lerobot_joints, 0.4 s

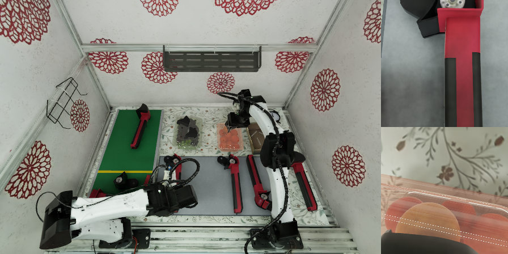R joints 9 140 133 -69 -12 7, 526 -192 95, 25 22 -94, 8 -98 -21, 57. L joints -72 70 47 -52 -40 -66, 173 117 137, 68 1 -73, -1 -100 -2, 56. Camera -133 32 892, 63 1 -77, 0 -100 -1
{"right_j1.pos": 8.8, "right_j2.pos": 140.1, "right_j3.pos": 133.3, "right_j4.pos": -69.3, "right_j5.pos": -11.6, "right_j6.pos": 7.2, "right_grip.pos": 61, "left_j1.pos": -72.1, "left_j2.pos": 70.3, "left_j3.pos": 47.3, "left_j4.pos": -52.5, "left_j5.pos": -39.9, "left_j6.pos": -66.5, "left_grip.pos": 60}

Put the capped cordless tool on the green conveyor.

{"right_j1.pos": 8.8, "right_j2.pos": 140.1, "right_j3.pos": 133.3, "right_j4.pos": -69.3, "right_j5.pos": -11.6, "right_j6.pos": 7.2, "right_grip.pos": 17, "left_j1.pos": -81.2, "left_j2.pos": 74.6, "left_j3.pos": 43.8, "left_j4.pos": -51.5, "left_j5.pos": -49.0, "left_j6.pos": -77.8, "left_grip.pos": 62}
